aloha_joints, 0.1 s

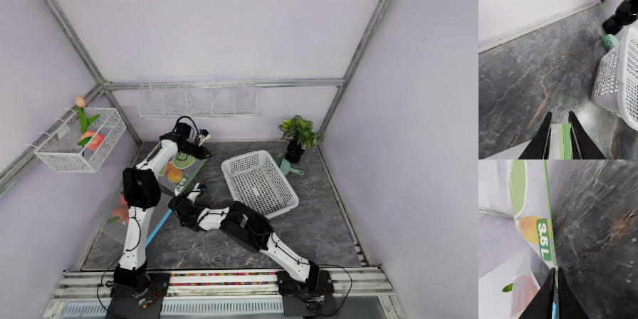R joints 63 140 93 18 30 85, 355 213 34, 79 44 -42, -16 -51 -84, 7. L joints -12 144 133 -51 33 18, 557 99 95, 28 -62 -73, -66 -68 33, 22. Camera -52 -61 791, 64 -1 -77, -2 -100 0
[-0.208, 2.505, 2.316, -0.883, 0.572, 0.307, 0.24, 1.108, 2.450, 1.617, 0.319, 0.516, 1.483, 0.08]

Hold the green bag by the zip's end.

[-0.195, 2.537, 2.296, -0.794, 0.596, 0.310, 0.19, 1.131, 2.444, 1.622, 0.394, 0.499, 1.514, 0.02]
